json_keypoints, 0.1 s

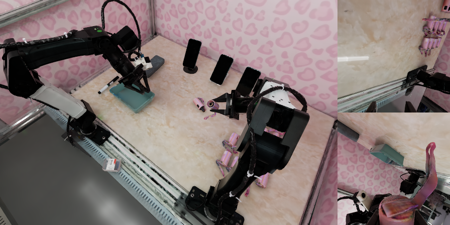R 301 -139 158, -11 86 -49, -80 -37 -47, 31. L 194 116 197, 4 -67 -74, 14 -73 67, 28. Camera -169 -224 733, 49 31 -81, 53 -84 0
{"right": {"points": [314.1, -242.2, 217.3, 321.2, -129.2, 170.2, 280.7, -147.9, 146.3]}, "left": {"points": [189.4, 196.7, 285.1, 197.5, 98.5, 212.5, 190.7, 133.2, 180.5]}}

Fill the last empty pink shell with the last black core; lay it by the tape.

{"right": {"points": [325.8, -256.9, 224.2, 319.4, -154.4, 161.4, 304.5, -163.3, 151.5]}, "left": {"points": [184.4, 210.7, 272.9, 197.6, 126.9, 184.6, 193.6, 167.8, 158.6]}}
